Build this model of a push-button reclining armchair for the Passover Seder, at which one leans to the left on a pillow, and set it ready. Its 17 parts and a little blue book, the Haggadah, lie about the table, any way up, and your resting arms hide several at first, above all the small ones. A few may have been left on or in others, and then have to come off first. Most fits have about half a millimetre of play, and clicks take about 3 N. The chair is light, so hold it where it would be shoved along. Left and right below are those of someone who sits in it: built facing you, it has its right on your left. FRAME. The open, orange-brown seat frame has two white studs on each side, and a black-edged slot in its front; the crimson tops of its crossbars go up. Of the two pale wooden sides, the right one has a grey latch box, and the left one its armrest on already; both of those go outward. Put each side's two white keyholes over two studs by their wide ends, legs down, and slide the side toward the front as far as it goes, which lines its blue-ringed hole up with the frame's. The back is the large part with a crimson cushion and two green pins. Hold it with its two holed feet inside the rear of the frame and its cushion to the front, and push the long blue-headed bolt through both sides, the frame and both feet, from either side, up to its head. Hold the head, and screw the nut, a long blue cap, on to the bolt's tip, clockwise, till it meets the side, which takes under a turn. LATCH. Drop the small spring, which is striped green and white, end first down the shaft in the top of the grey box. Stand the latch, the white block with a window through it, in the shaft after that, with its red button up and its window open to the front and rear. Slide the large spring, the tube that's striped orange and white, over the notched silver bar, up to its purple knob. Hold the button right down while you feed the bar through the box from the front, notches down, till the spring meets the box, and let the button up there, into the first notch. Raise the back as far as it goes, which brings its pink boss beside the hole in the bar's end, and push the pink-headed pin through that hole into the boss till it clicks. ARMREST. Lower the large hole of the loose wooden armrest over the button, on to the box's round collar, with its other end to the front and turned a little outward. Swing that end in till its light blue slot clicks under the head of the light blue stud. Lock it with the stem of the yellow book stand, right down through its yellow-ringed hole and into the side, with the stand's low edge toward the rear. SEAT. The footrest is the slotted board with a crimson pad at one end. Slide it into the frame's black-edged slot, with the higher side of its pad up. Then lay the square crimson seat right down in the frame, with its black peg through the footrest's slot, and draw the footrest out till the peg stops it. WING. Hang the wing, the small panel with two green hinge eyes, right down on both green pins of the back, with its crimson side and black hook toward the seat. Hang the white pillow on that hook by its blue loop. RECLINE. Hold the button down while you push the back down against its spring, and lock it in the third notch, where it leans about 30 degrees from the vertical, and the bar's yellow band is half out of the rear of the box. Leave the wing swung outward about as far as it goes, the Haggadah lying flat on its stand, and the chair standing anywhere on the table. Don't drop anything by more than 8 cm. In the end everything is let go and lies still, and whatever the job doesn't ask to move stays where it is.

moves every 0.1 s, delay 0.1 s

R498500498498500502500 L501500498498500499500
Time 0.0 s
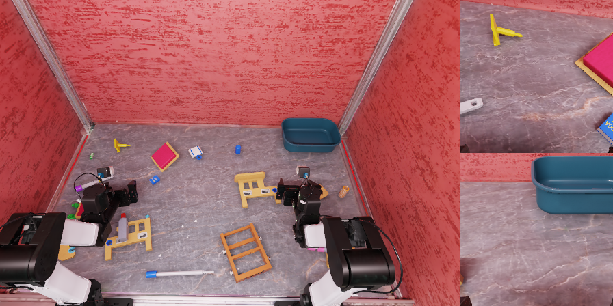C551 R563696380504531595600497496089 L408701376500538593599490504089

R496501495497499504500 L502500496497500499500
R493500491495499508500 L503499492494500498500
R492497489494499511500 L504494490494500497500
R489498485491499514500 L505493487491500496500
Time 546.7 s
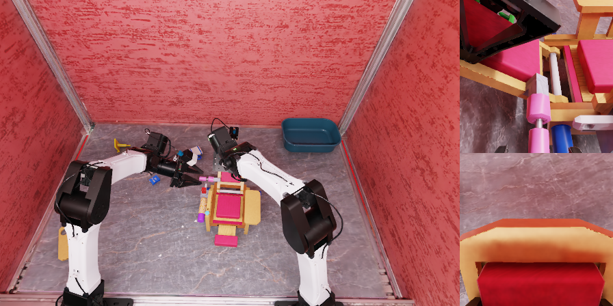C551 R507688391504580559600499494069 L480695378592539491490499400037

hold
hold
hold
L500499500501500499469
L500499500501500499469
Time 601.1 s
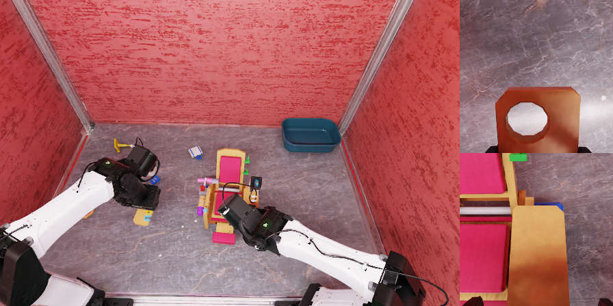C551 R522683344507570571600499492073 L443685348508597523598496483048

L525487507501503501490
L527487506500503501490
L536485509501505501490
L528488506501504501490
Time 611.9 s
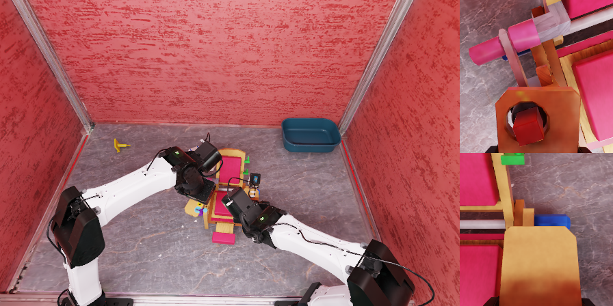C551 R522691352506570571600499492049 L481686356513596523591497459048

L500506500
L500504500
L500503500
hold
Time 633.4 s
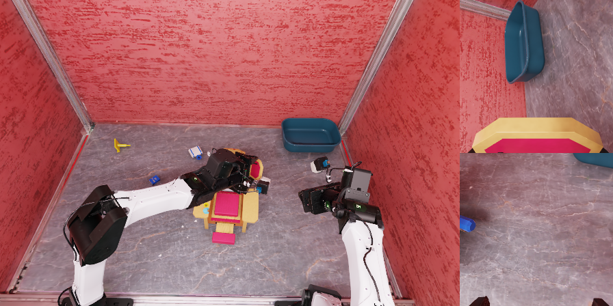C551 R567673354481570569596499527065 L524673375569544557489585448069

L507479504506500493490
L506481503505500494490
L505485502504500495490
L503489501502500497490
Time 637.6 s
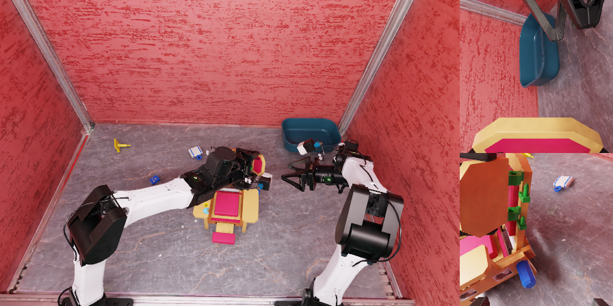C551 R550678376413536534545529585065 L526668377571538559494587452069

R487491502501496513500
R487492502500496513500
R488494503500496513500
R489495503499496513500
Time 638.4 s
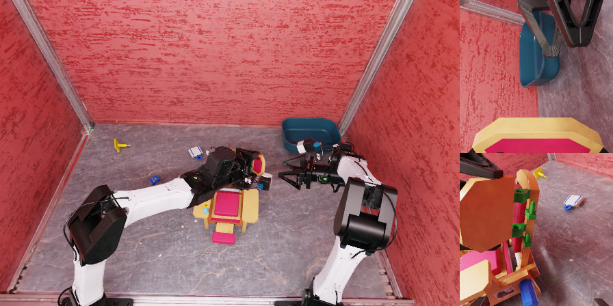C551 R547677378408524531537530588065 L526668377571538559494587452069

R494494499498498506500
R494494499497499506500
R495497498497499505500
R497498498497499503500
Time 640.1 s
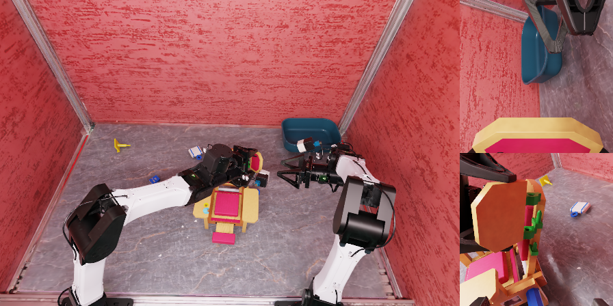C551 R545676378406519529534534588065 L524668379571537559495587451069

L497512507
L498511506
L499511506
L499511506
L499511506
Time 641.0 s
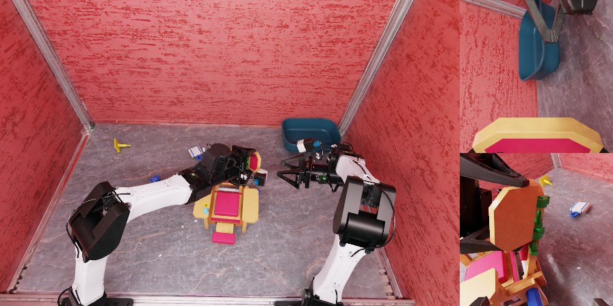C551 R545676378406519529534534588065 L523671381571538559494587451069

hold
hold
hold
hold
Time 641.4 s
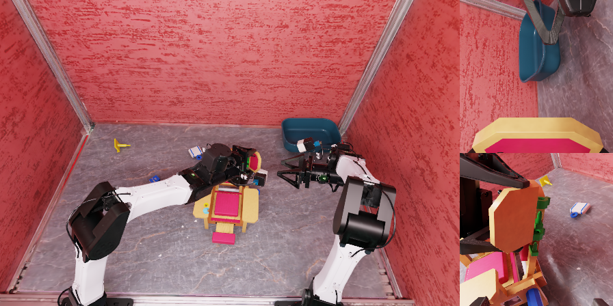C551 R545675378406519529534533588065 L523671381572538559494587451069

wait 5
L500502499
L500503499
L499504499499499500490
L499505499
L499505499
L499504500
L499502500
L499502501
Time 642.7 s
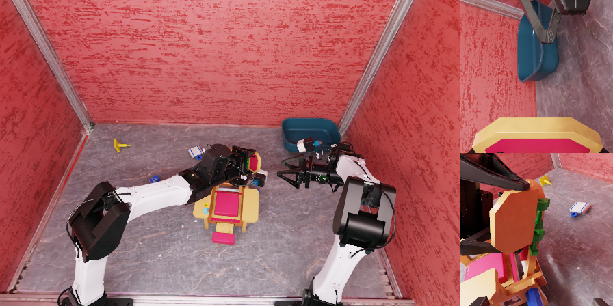C551 R545676378406519529534533588065 L523671381571538559494587451069

L499502500
L499502500
L499503500
L499502501
hold
L500500500
L500502499
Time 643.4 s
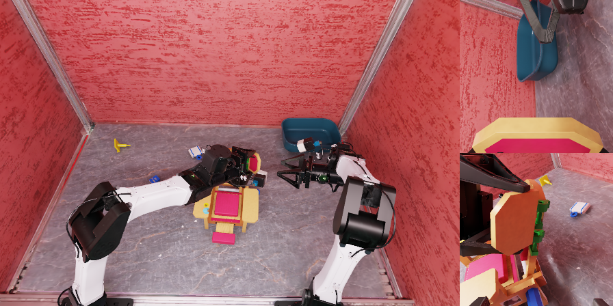C551 R545676378406519529534533588065 L523672381571538559495587450069

L500502499
L500503499
hold
hold
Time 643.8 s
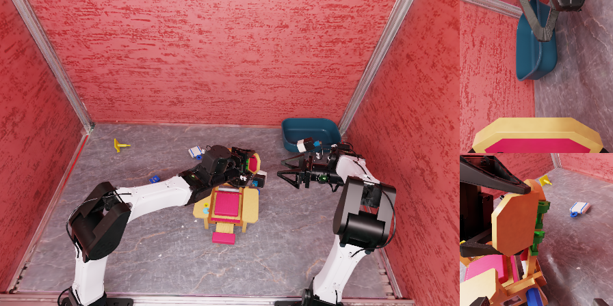C551 R545676378406519529534533588065 L523672381571538559495587450069

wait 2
L501501498
L501502497
L502503497
L502503497
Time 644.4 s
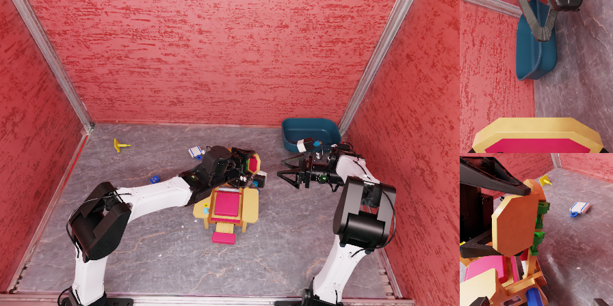C551 R545676378406519529534533588065 L523673380571538559495587450069

L501501498
hold
hold
hold
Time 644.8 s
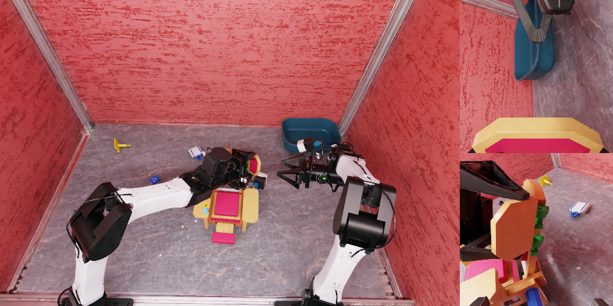C551 R545676378406519529534533588065 L523673380571538559495587450069

L500500500
L500501499
L500502499
L500502498
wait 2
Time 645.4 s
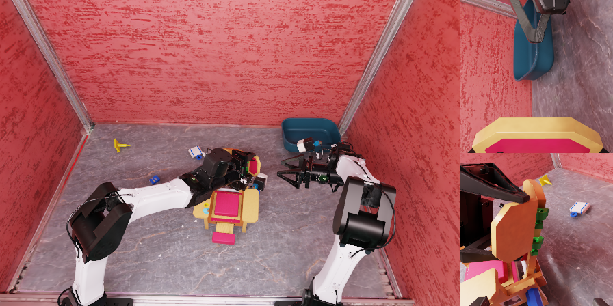C551 R545676378406519529534533588065 L523674379571538559495586450069

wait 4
L500502499499500501490
L500505498
L500508497
L500511496498501501490
L500510497
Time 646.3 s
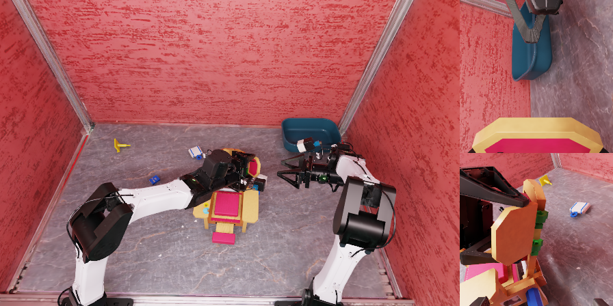C551 R545676378406519529534533588065 L523675379571539559494586450069

L500508498
L500510497498501502490
L500511497497501503490
L500506499498497503490
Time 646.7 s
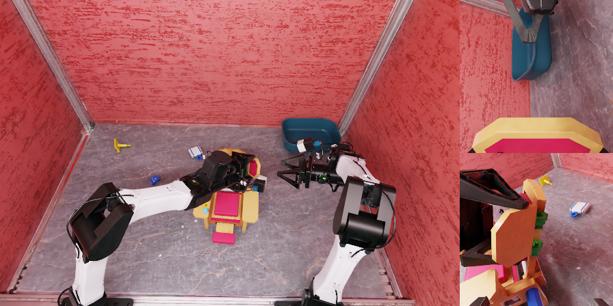C551 R545676378406519529534533588065 L523676379571538559495587450069

L501502501500494504490
L502502501499492505490
L502502502499491506490
L501503504498490506490
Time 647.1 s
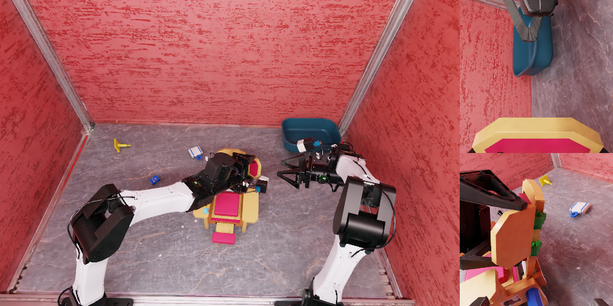C551 R545676378406519529534533588065 L523675378568539562495587451069

L501503504499490506490
L501503504499489506490
L501503504499489506490
L501502503498492505490
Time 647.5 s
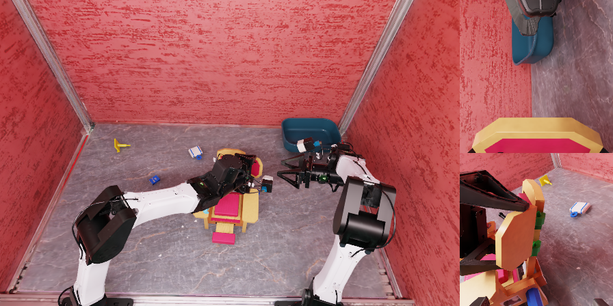C551 R545676378406519529534533588065 L524676379559542569495587451069

L500502502498495503490
L500502502498497502490
L500502502
L500502502
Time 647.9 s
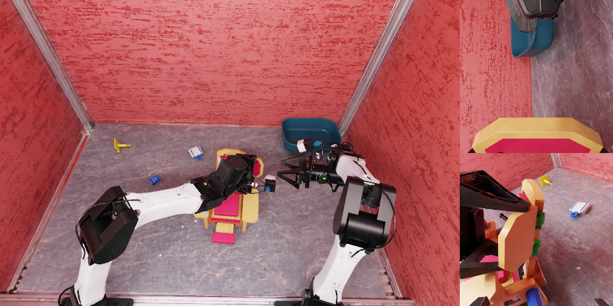C551 R545676378406519529534533588065 L524676379555543571495587451069

L500502501
L500502501
hold
hold
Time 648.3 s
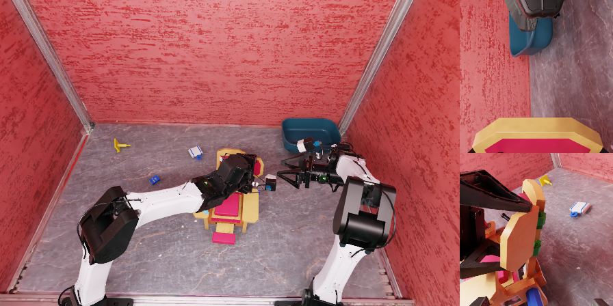C551 R545676378406519529534533588065 L524676379554545572495586450069

hold
hold
hold
L500501500500501500518
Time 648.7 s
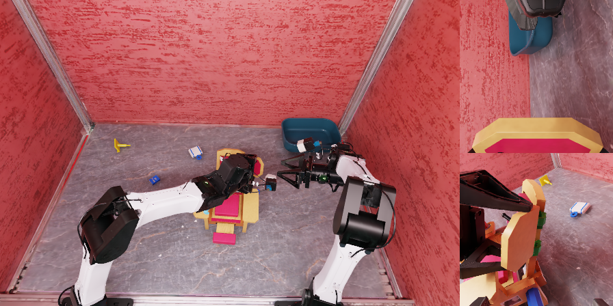C551 R545676378406519529534533588065 L524676379553545572495586450069

L500501500500501500518
L500501500500501500513
hold
hold
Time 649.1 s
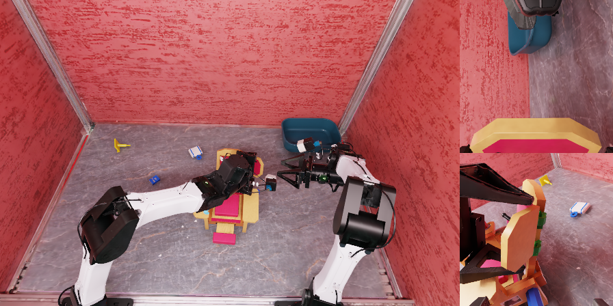C551 R545676378406519529534533588065 L524676379553545572495586449086

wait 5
L497495494
L494490489
L486482482499499499500
L479468477498499497500
L469462474494497496500
L464460476492496494500
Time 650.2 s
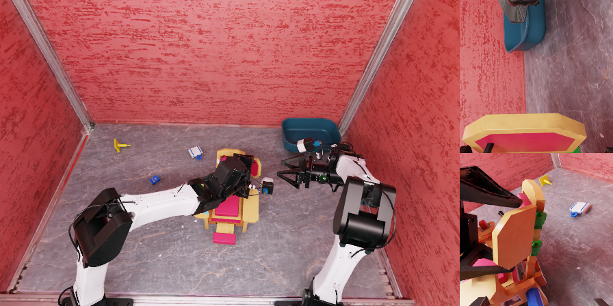C551 R545676378406519529534533588065 L522676376553547571494585448086

L464465480491496494500
L459476485489495494500
L452486491487494495500
L446491494485494495500
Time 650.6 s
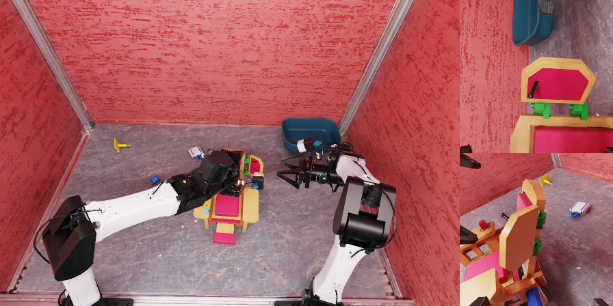C551 R545676378406519529534533588065 L511665371553549569501581442086

L460492494488495496500
L463494497488496494500
L463500501486496494500
L456503505484495493500
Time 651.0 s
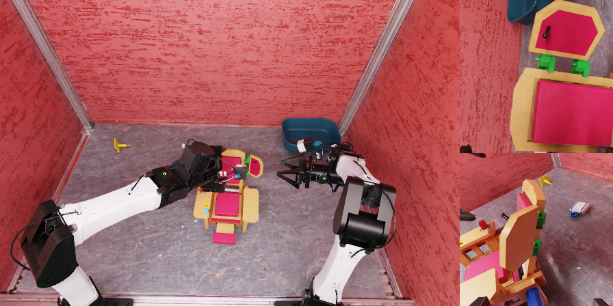C551 R545676378406519529534533588065 L499664372551555566507574433086

L464500503488496494500
L469500502488497493500
L471503504487497492500
L468506508485497492500
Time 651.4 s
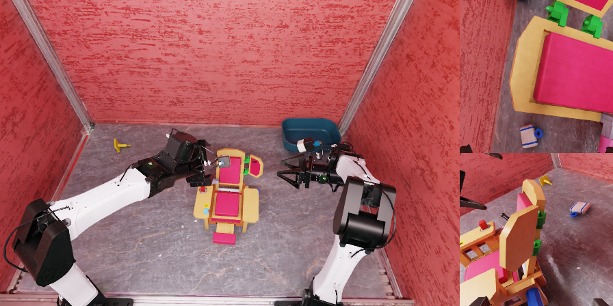C551 R545676378406519529534533588065 L489666377549561562514565426086

L464509515484495492500
L469511518483495491500
L476514517483496491500
L478519517483496491500
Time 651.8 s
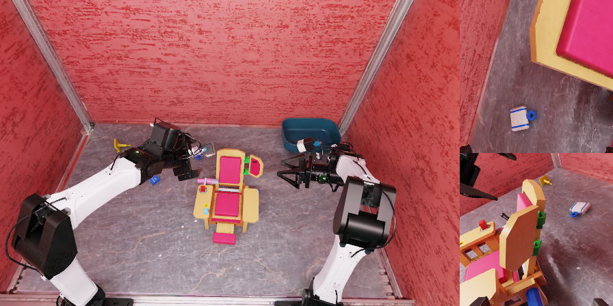C551 R545676378406519529534533588065 L477670385550566556524551418086

L479520518482496491500
L479519520483496491500
L480520521483496491500
L482522521483496491500
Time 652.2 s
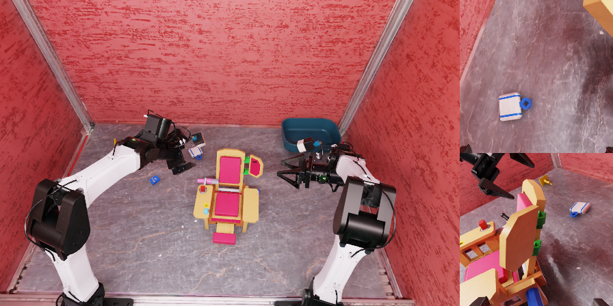C551 R545676378406519529534533588065 L469678394551571548533536412086

L484523521483496491500
L490516512487498493500
L491517511487497494500
L493518514487497493500
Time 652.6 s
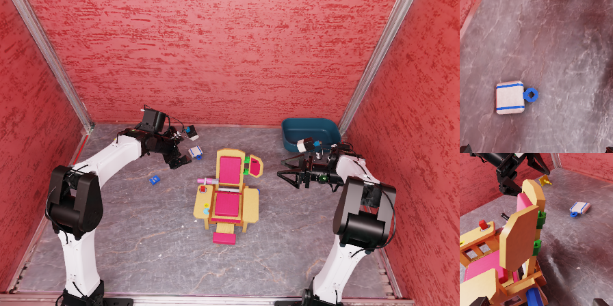C551 R545676378406519529534533588065 L464687403553575541539521410086

L492523522487496493500
L491520513488497494500
L493522510488497495500
L498518510489498495500
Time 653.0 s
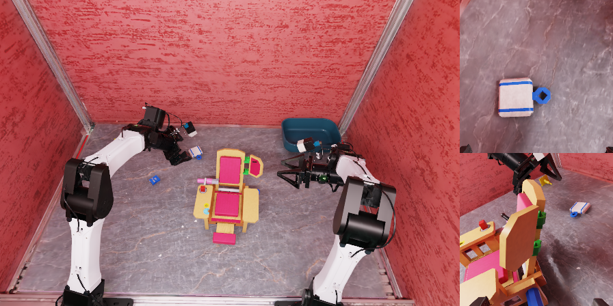C551 R545676378406519529534533588065 L463693411554576536543512410086

L501516515491498494500
L499513507492498496500
L498514502492498497500
L499510502493499497500
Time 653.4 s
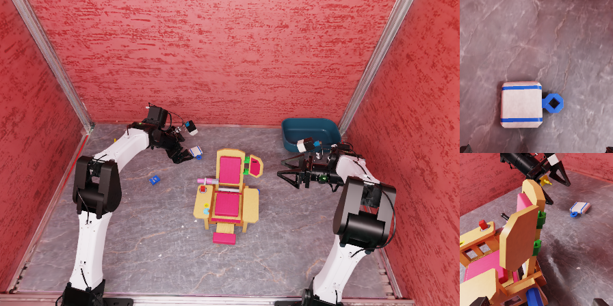C551 R545676378406519529534533588065 L463700416556576533545505411086

L501508505495499497500
L501509504495499497500
L499509500495499498500
L500507500495500498500
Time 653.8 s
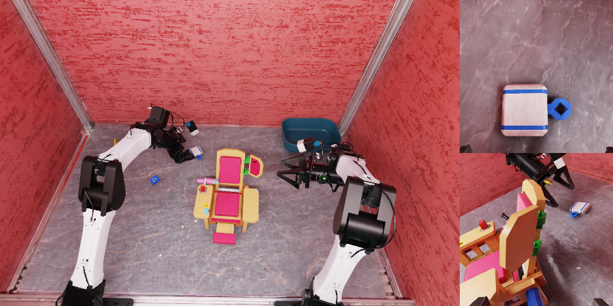C551 R545676378406519529534533588065 L464704419557576531546502411086

L501505500496500498500
L502504501497500498500
L503506499496500499500
L503505499497500499500
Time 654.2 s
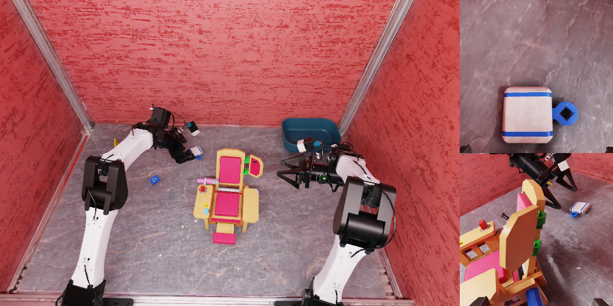C551 R545676378406519529534533588065 L464706420557576530546501411086

L502503497497501499500
L501501496497500499500
L501500496497500499500
L501500496497501499500
L501500496497501499500
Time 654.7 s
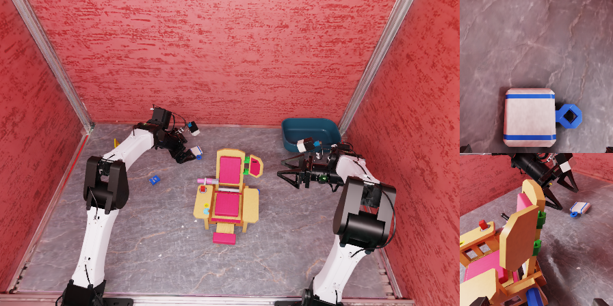C551 R545676378406519529534533588065 L464707421557577530546501411086

L501500496
L501501496
L501501497
hold
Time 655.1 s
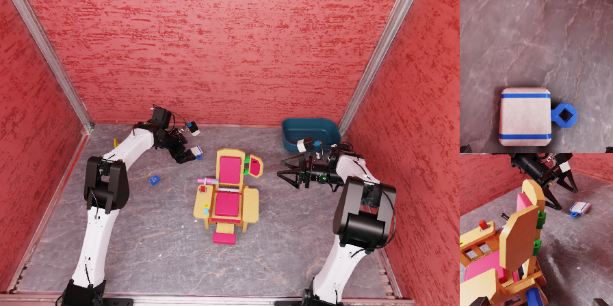C551 R545676378406519529534533588065 L465707420557577528546499411086

hold
hold
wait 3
L504507504
L507512507
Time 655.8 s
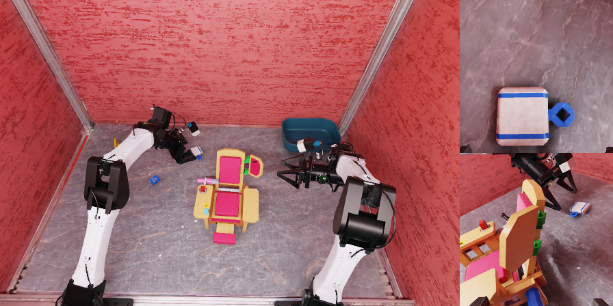C551 R545676378406519529534533588065 L465707420558577528546498411086

L507513507
L508513506
L509509505
L510505507
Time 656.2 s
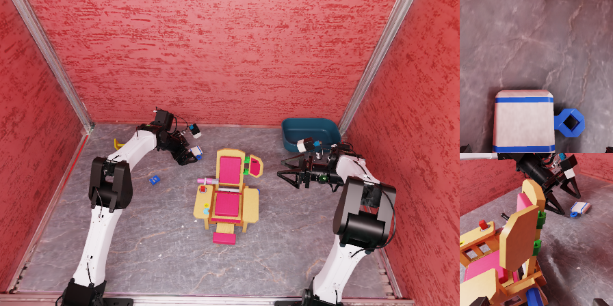C551 R545676378406519529534533588065 L466712421558577526545497411086

L509504507
L506504507
L505505506
L505505506
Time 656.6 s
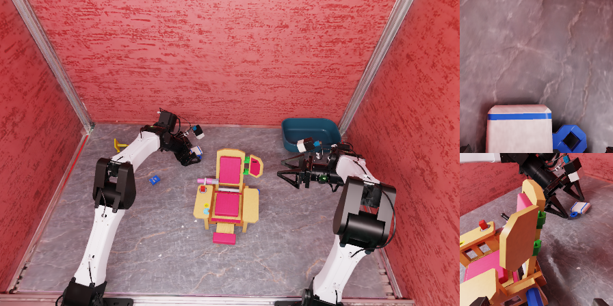C551 R545676378406519529534533588065 L469714422558577526545497411086

L505505507
L504503506
L503501505502498501500
L501499504502498501500
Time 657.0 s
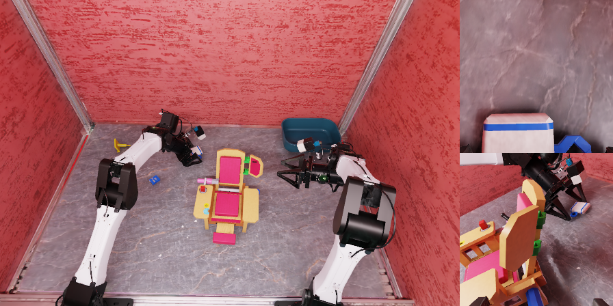C551 R545676378406519529534533588065 L470715423559577526545496411086

L500500504502498501500
L500500503
L500500502
L500501501
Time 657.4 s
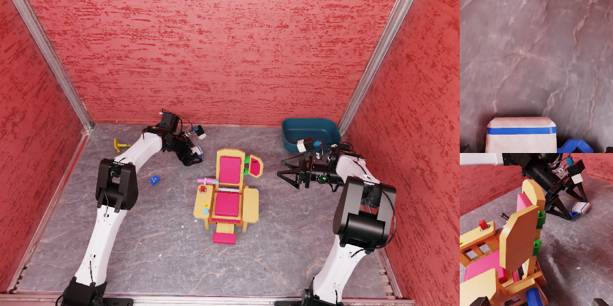C551 R545676378406519529534533588065 L470715423559576528546497411086

hold
hold
hold
L499499499
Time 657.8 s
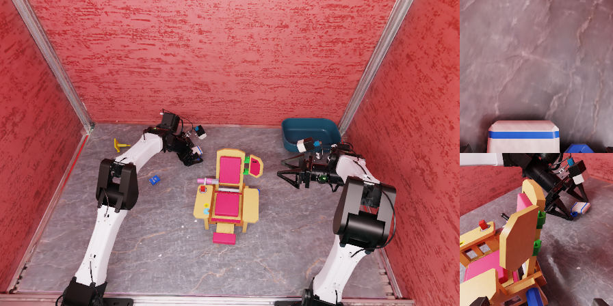C551 R545676378406519529534533588065 L470715424558576529546498411086

L498499498
L498499498
L498499498
L498499498
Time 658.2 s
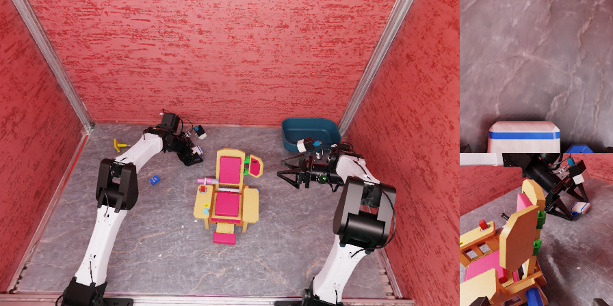C551 R545676378406519529534533588065 L471715424558576529547498412086

L499499498499500501472
L499499498499500501472
L499499499500500501485
L498499500500500501491
